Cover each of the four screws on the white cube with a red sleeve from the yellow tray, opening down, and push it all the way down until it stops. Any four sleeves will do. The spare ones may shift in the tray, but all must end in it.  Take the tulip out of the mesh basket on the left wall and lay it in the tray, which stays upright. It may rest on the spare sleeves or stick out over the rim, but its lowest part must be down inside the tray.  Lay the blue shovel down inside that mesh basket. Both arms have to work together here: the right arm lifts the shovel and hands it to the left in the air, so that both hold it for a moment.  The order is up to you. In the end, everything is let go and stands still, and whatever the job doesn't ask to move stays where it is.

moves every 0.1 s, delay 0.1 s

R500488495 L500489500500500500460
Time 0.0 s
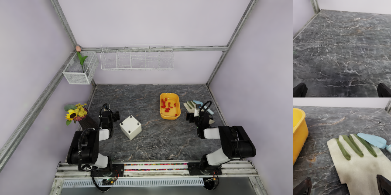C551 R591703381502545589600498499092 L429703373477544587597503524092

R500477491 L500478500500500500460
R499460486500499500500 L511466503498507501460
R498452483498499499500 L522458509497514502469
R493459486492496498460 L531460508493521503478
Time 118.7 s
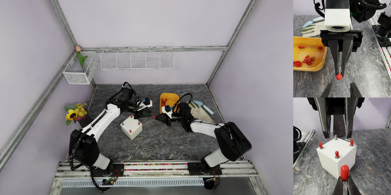C551 R512672345401516504505505600009 L505663348587549497498498400022

R490483496502498504500
R490484497502499504500
R490485499502499504500
R492485501502500503500
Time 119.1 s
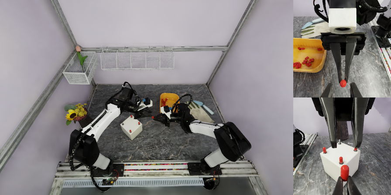C551 R510670343401514501502504600009 L505663348587549497498498400022

R495487502502500503500
R497486503502501503500
R497486503502500503500
R497487503502500503500
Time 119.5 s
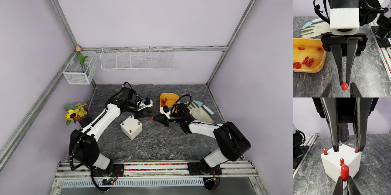C551 R509670343401514502502505600009 L505663348587549497498498400022

R497487503502500502500
R497488503502500502500
R498489502
R499493502
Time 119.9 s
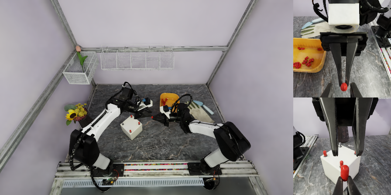C551 R508668343401513502502504600009 L505663348587549497498498400022

R500495501
R500496500
R500497500
hold
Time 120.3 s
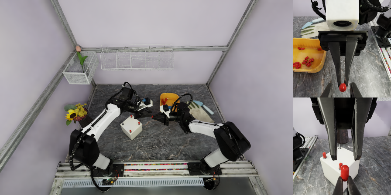C551 R508667344401512502502504600009 L505663348587549497498498400022

hold
hold
hold
hold
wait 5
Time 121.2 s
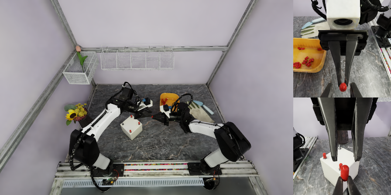C551 R508667344401512502502503600009 L505663348587549497498498400022

hold
L500502500
L501504500
L502507500
L502510499
L501512499
L501512499
L501511500
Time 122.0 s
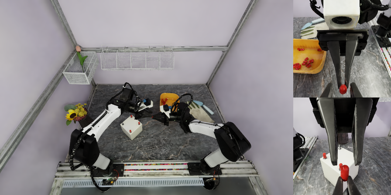C551 R508667344401512502502503600009 L506664348587548497497499400022

L500509499
L499509500
L499507500
L499507499
